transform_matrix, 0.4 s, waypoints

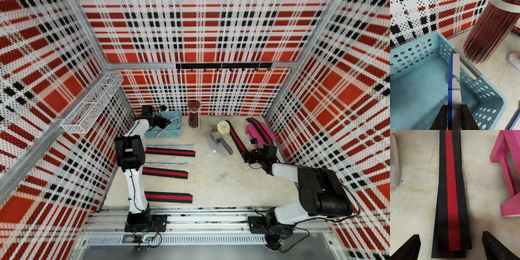R 386 -287 45, 72 21 -66, 28 -96 0, 76. L 591 261 120, 57 -56 -60, -60 -78 16, 15. Camera -43 58 798, 64 1 -77, 1 -100 0
right matrix: 0.631 0.277 0.724 0.386 0.182 -0.961 0.210 -0.287 0.754 -0.001 -0.657 0.045; gripper: 0.076
left matrix: 0.564 -0.601 0.566 0.591 -0.272 -0.783 -0.560 0.261 0.780 0.162 -0.605 0.120; gripper: 0.015

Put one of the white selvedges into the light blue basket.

right matrix: 0.631 0.276 0.725 0.386 0.182 -0.961 0.208 -0.287 0.754 0.000 -0.657 0.045
left matrix: 0.580 -0.603 0.548 0.604 -0.406 -0.797 -0.447 0.272 0.706 0.037 -0.707 0.084; gripper: 0.000
